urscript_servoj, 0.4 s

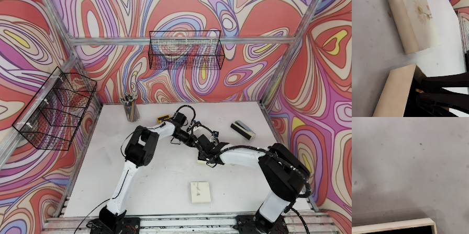R joints 41 100 54 -23 29 53, 326 -137 40, 55 -17 -82, -30 -95 0, 17. L joints -31 143 107 -35 66 9, 364 -88 45, -35 -85 -39, -59 -12 80, 0. Camera -116 48 845, 66 0 -75, -2 -100 -1
servoj([0.7164, 1.7433, 0.9416, -0.4056, 0.5072, 0.9227]) # right
rq_move(209) # right
servoj([-0.5477, 2.5024, 1.8757, -0.6049, 1.1500, 0.1630]) # left
rq_move(255) # left

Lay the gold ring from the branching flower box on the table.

servoj([0.7243, 1.7671, 0.9452, -0.4062, 0.5054, 0.9333]) # right
rq_move(223) # right
servoj([-0.5484, 2.5120, 1.8667, -0.6059, 1.1455, 0.1613]) # left
